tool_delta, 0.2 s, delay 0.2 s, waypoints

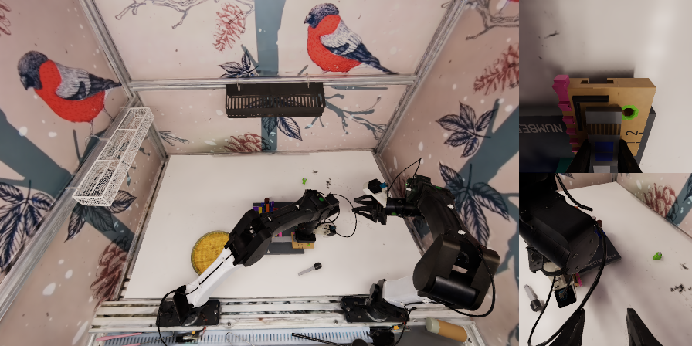R 328 677 409, -79 51 35, 41 0 91, 34. L 145 840 364, -11 99 -1, 0 -1 -100, 24. Camera 883, -1 77 64, 100 1 0

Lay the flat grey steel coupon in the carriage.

R500500500500500501499 L501499499501501499476
